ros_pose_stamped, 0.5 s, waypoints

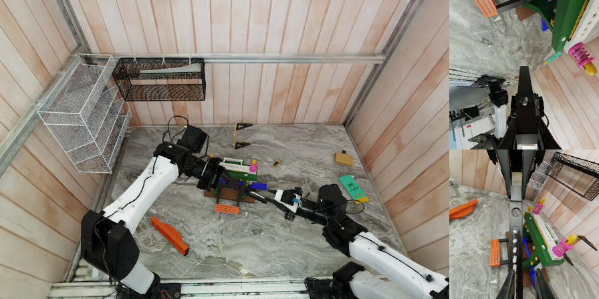R 244 -85 197, 50 84 -20, 82 -39 41, 21. L 271 44 232, -4 -76 -65, 85 -36 38, 20. Camera -123 71 887, 63 -2 -78, -2 -100 0
right_pose: {position: {x: 0.2441, y: -0.0847, z: 0.1974}, orientation: {x: -0.577, y: -0.519, z: -0.602, w: 0.187}}
right_gripper: {position: 0.0214}
left_pose: {position: {x: 0.2711, y: 0.0442, z: 0.2322}, orientation: {x: 0.795, y: 0.437, z: -0.220, w: 0.358}}
left_gripper: {position: 0.0198}

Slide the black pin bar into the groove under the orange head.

right_pose: {position: {x: 0.2348, y: -0.0941, z: 0.1805}, orientation: {x: -0.590, y: -0.528, z: -0.579, w: 0.192}}
right_gripper: {position: 0.0220}
left_pose: {position: {x: 0.2698, y: 0.0448, z: 0.2315}, orientation: {x: 0.795, y: 0.439, z: -0.223, w: 0.355}}
left_gripper: {position: 0.0000}
